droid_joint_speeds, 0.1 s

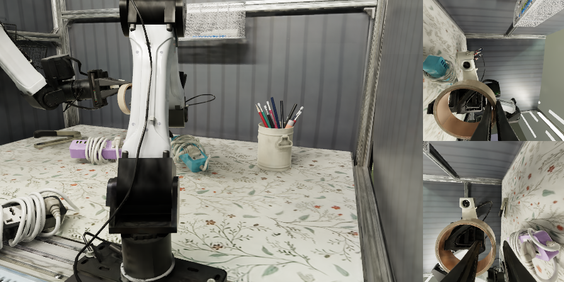R joints 22 121 60 53 -44 82, 435 7 144, 39 92 -10, 1 -11 -99, 35. L joints -16 119 62 68 59 -101, 437 34 215, 26 -96 10, 0 10 99, 8. Camera -300 -512 298, 90 35 -26, 36 -93 0

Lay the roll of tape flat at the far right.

[0.00, -0.01, 0.01, -0.01, 0.00, 0.00, 0.64, -0.01, -0.01, -0.01, -0.05, 0.00, -0.01, 1.00]
